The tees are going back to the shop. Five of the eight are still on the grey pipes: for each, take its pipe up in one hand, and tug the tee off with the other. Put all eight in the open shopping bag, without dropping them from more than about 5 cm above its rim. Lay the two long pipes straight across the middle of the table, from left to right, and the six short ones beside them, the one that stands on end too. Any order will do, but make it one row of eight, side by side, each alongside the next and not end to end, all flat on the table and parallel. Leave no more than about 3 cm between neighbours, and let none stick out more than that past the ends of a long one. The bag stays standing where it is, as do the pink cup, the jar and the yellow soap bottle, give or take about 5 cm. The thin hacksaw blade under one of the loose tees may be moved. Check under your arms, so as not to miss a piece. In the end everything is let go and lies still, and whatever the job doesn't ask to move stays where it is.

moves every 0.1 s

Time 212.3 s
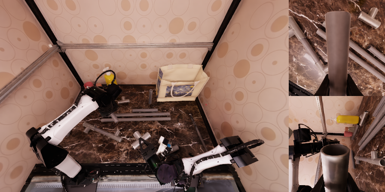C550 R495641298446502584506600502032 L446648341485594530580494559026

R513487532503503482490 L528518501497529501490
R511489531503502480490 L529517502497530500490
R510490532503501479490 L530517502497530500490
R510490532503501479490 L530521501496531501490
R510487532502500481490 L531523501496531501490
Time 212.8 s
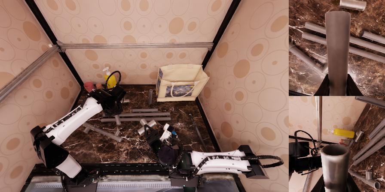C550 R503636313455509589525597502032 L454652341494595531595496530026

R509485532502500482490 L531523501496531501490
R509482532501500484490 L531522501496531501490
R508481532501499485490 L531521501496531501490
R507480533501498486490 L531521500496531501490
R506480534501498486490 L531521500497531500490
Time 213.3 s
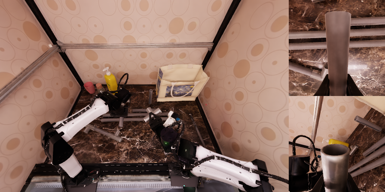C550 R511630329465516592541591500032 L463659342501596528600500496026

R505480534500498487490 L532519500498531500490
R504479534500497487490 L532518501498531500490
R505477534500497489490 L532519500498531500490
R505476535501497489490 L532519501498531500490
R505474535501497490490 L533516502499531499490
